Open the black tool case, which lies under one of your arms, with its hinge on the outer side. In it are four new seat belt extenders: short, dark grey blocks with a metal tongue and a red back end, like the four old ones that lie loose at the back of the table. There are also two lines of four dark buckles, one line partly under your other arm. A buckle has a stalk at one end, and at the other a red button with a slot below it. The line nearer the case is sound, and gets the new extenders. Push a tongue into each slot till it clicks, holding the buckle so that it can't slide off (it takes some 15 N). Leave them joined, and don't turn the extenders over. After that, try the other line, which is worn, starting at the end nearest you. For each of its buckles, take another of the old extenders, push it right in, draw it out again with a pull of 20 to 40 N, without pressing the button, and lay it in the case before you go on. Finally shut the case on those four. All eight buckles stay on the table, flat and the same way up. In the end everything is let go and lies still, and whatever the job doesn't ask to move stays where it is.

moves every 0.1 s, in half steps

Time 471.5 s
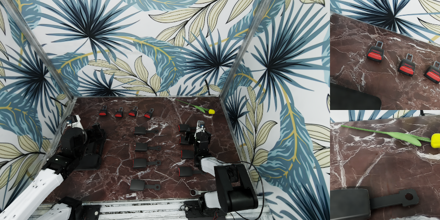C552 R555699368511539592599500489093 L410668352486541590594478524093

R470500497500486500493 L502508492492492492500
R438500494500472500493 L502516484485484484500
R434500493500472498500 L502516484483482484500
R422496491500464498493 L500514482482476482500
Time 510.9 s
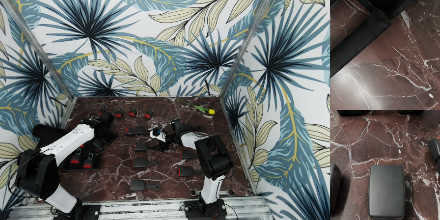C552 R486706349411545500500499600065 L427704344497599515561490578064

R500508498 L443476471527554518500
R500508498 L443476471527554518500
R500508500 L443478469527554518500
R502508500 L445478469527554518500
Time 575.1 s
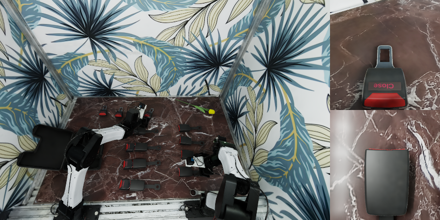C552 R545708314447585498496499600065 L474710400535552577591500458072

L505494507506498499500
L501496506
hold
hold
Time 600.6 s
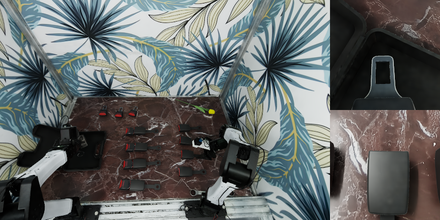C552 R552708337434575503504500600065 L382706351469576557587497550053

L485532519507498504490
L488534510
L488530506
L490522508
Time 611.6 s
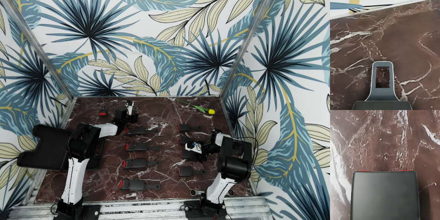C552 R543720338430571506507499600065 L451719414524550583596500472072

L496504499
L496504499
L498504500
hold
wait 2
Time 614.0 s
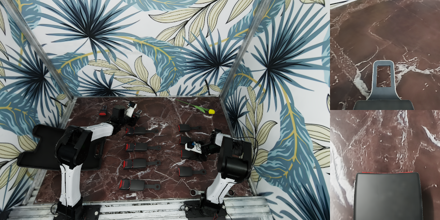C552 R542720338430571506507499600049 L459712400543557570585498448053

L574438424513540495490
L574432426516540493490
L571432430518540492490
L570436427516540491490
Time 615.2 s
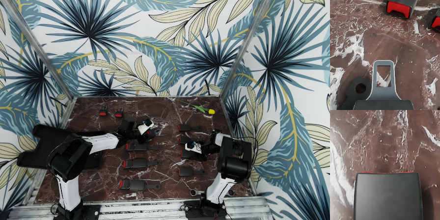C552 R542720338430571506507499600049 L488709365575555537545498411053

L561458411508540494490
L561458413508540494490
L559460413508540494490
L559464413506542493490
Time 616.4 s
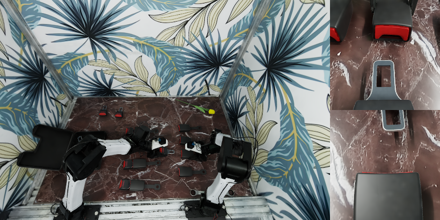C552 R542720338430571506507499600049 L507717341583556498500498400053

L536502488504512491490
L528496492504510491490
L526494494504508491490
L526488496504506491490
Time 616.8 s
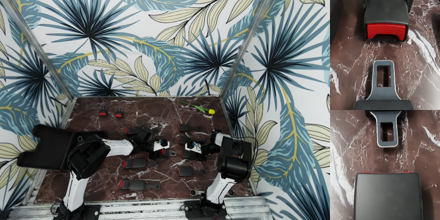C552 R542720338430571506507499600049 L509720340583555497497498400053

L528492496504506491490
L528496494504506493490
L526498492501504494490
L526500492
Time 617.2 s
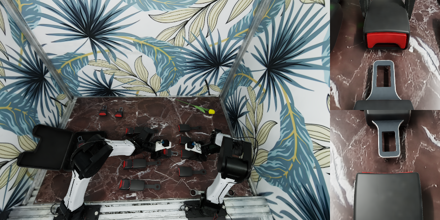C552 R542720338430571506507499600049 L512720340585553496496500400053

L520502492
L516502493
L510502494
L508502494
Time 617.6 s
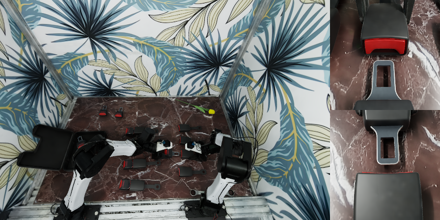C552 R542720338430571506507499600049 L514720340585552496495501400053

L508502494
L507502495
L505502495
L503500497
hold
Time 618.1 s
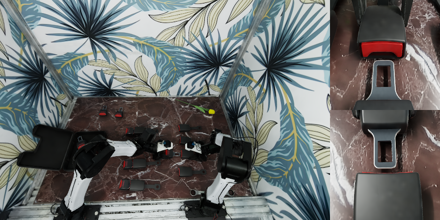C552 R542720338430571506507499600049 L515720339585552495494500400053

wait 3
L502504498499500504490
L507508497496500507490
L515508499498500508490
L519506498499500506490
L521504499
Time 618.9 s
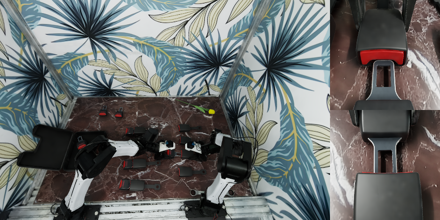C552 R542720338430571506507499600049 L518720339584553495494500400053

L521502499498500502490
L520500502498500500490
L518496502498500498490
R495498497500500502490 L518490500499502494490
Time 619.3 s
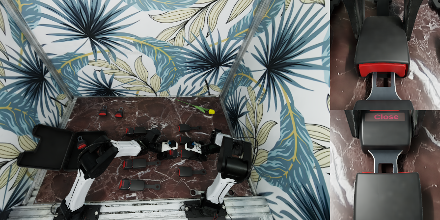C552 R542720338429571506507499600049 L521720339585553495494500400053

R489496493497500505490 L519484496502504492490
R480494489496498509490 L527474490507508487490
R471492483493498515490 L538464484508512483490
R461492481492498519490 L550450478511514478490
R452490477489498522490 L563436473514518472490
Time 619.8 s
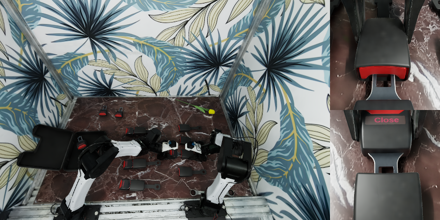C552 R541720338429570505507500600049 L522720339585553495494500400053

R448490466486500524490 L566434460515516471490
R452490458485502521490 L560434450512516472490
R461490473489494520490 L555436465514522472490
R463490483489484520490 L555436475518532473490
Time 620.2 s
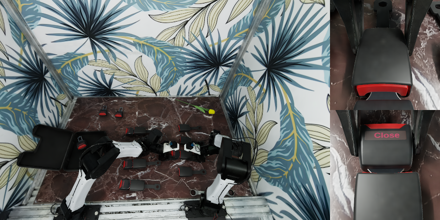C552 R540720337428569505507500600049 L523720338585552494493500400053

R462490477485494519490 L554434469516522473490
R460490467483506519490 L554430461512510472490
R460490467488498518490 L552434458514520472490
R461490475490484518490 L551438464516534475490
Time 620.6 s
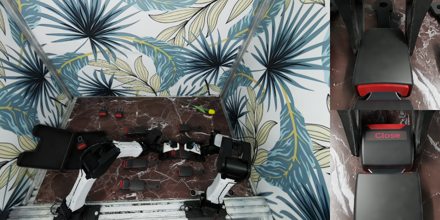C552 R540720337427568506507500600049 L523720338586551494493500400053

R462492477488488518490 L553438467515526477490
R464494476486498515490 L552436469512516476490
R474498478490500508490 L537452471508510481490
R486502482493500503490 L523464479505508487490
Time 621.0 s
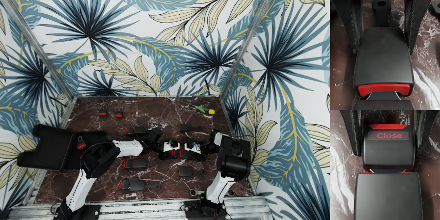C552 R540720338427568504506500600049 L523720339585552493492500400053

R491502486496500499490 L514474483504506491490
R496504489497498497490 L507482485503504495490
R500504490 L505486487503502497490
R506506493497500493490 L502492492500502498490
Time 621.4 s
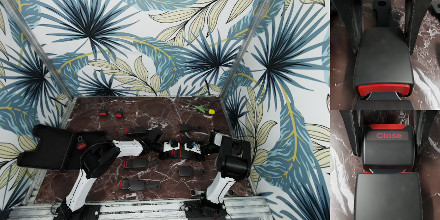C552 R540720338427568505506500600049 L523720339585552493493500400053

R509506496498500491490 L499496496500500500490
R513506497500500492490 L497500497498498502490
R518506500500502490490 L494504501497496503490
R522506503501502488490 L491508504497496505490
R524506503501502486490 L488512506496494507490
R524508503501502486490 L486514507496494507490
R524508503501502486490 L486514507496494507490
R524506503501502486490 L486514507496494507490
R524506503501502486490 L486514507496494507490
R524506503501502486490 L486514507496494507490
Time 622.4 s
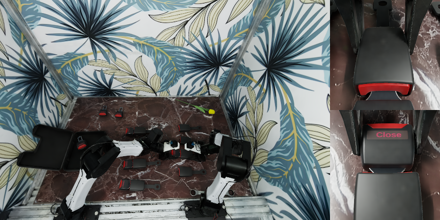C552 R541720338427569505507500600049 L523720339585552494493499400053

R520506504503500486490 L486514507496494507490
R516506504503500488490 L486514507496494507490
R514506503502500490490 L487514505496496507490
R512506503502500492490 L487514501496496507490
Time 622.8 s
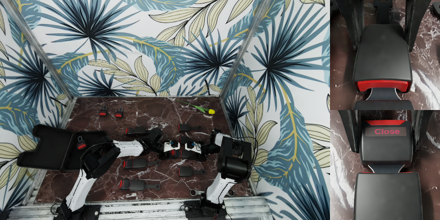C552 R542720338429570506508499600049 L524720339585552494494500400053

R510506502501498494490 L487514501496498507490
R510506502501498494490 L488514499495498505490
R510506502501498494490 L488512499497498505490
R508506502501498494490 L490512500497498505490
R508506502 L490510500497498505490
R508506502 L490510500
R508506502 L490510500
R508506502 L490510500
R507506504 L490510500
R508506502 L490510500
R508506502 L490510500
R508506502 L490510500
R508506502 L490510500
R532510505501500488490 L474526506492492510490
R558516507503502478490 L458540515488486516490
R572520510504502472490 L443552518485482523490
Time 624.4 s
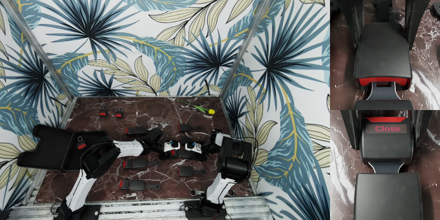C552 R544720338431572506508499600049 L523720339585553495494499400053

R581524514504504466490 L425566522481480529490
R557524509502500472490 L431570517481480529490
R525526499500494480490 L447572498484486527490
R510526494501500488490 L461574481486484526490
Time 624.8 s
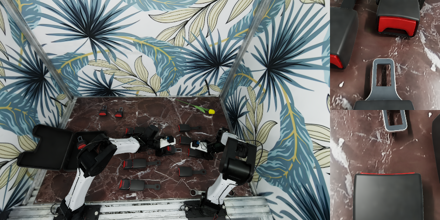C552 R553720340439579510513497599049 L518720345583555499501496400053

R504526493503508488490 L464576476488478526490
R501526494500492492490 L468570478484494525490
R500528500495474495490 L476566478481514520490
R498528498495488497490 L477570476483502523490
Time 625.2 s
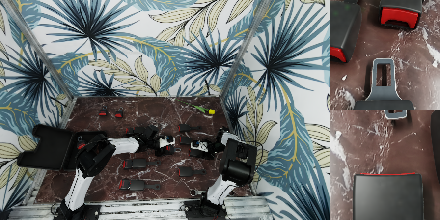C552 R555720341442581510511496599049 L516720345582557499503495400053

R494526488500508498490 L473576473489484522490
R478504481500502510490 L476552468495486515490
R469480483495490523490 L476530470495496511490
R458478486491484531490 L481508473495508505490
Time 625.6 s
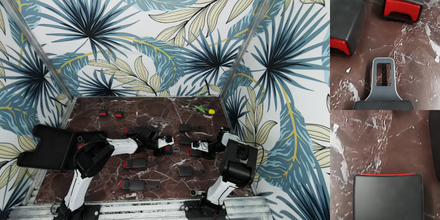C552 R557720341445583511511494599049 L514720345582557503506497400053

R444474485492486537490 L491486469496518499490
R433476481494492538490 L492468470497518495490
R430476484496496538490 L496454470500518492490
R431476489496498538490 L506442473505516489490
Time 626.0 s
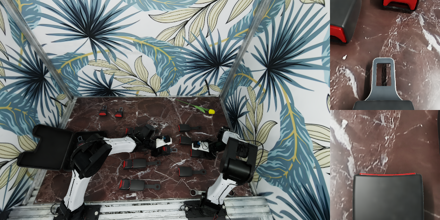C552 R557720340444583507508496600049 L510720344580560499504493400053

R429476488496498538490 L514434474507516485490
R427476488495500540490 L523428479510516482490
R429474488495500540490 L528422486513516478490
R427474488497500540490 L531424489516516475490
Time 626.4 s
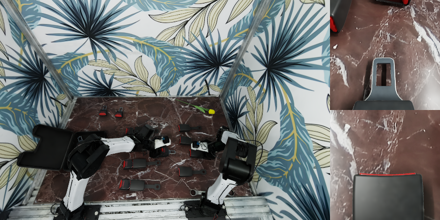C552 R555720340444582506506496600049 L508720341578563496504490401053

R423474487497502540490 L533424489518516473490
R419474486497502542490 L535424491519516471490
R421474486497502540490 L536424494521516472490
R430474491498502538490 L536424494521516470490
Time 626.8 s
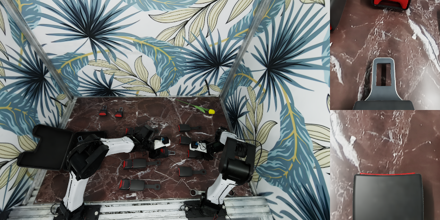C552 R552720339441581505506498600049 L508720340578563495503489401053

R438474494498502534490 L537424492524518468490
R442474495498502534490 L536422494524516468490
R442474495500502535490 L538422496522516468490
R442474495500502535490 L539422499521516470490
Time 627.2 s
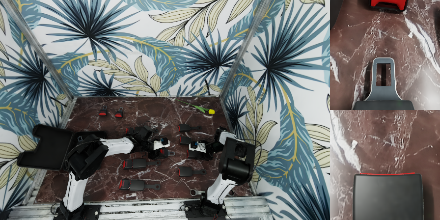C552 R551720338440580504506499600049 L507720339579562495502490401053

R446474496501502533490 L541422499521516470490
R457474501502504529490 L541422499521514470490
R466474505503506525490 L541422501521514470490
R474476506503506523490 L540424503521514472490
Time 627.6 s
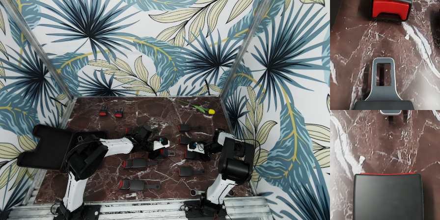C552 R548720337436577503505500600049 L508718339580560494500490400053

R476476507503504521490 L535428508520512474490
R480478508502504519490 L531444509517508479490
R484482507503502515490 L524462510514504485490
R490486506502502511490 L521478509510502490490
